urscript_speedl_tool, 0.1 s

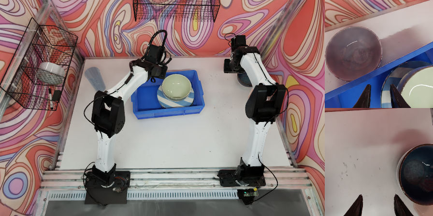R 364 775 652, 17 90 40, 98 -12 -14, 42. L -21 746 624, 21 78 59, 95 -1 -32, 28. Camera 896, -1 88 48, 100 1 0

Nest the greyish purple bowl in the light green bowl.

speedl(in_tool([0.000, 0.000, 0.000, 0.00, 0.00, 0.00]), a=5) # right
rq_move(136) # right
speedl(in_tool([0.032, -0.116, 0.065, 0.10, -0.02, -0.19]), a=5) # left
rq_move(171) # left
